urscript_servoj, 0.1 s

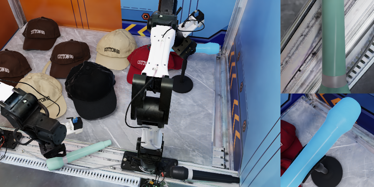R joints 1 79 84 -55 27 40, 350 -374 293, 59 -44 -67, -70 -70 -15, 68. L joints -103 91 67 -57 -12 -48, -34 -1 100, 19 -18 -97, -80 -59 -5, 58. Camera -423 -351 881, 65 12 -75, 19 -98 0
servoj([0.0221, 1.3724, 1.4646, -0.9550, 0.4641, 0.7045]) # right
rq_move(65) # right
servoj([-1.7948, 1.5891, 1.1623, -0.9969, -0.2179, -0.8405]) # left
rq_move(90) # left

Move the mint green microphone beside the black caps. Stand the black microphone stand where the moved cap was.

servoj([0.0813, 1.4981, 1.5639, -1.0293, 0.5887, 0.9680]) # right
rq_move(62) # right
servoj([-1.8038, 1.6028, 1.0083, -0.7875, -0.2187, -0.8786]) # left
rq_move(87) # left
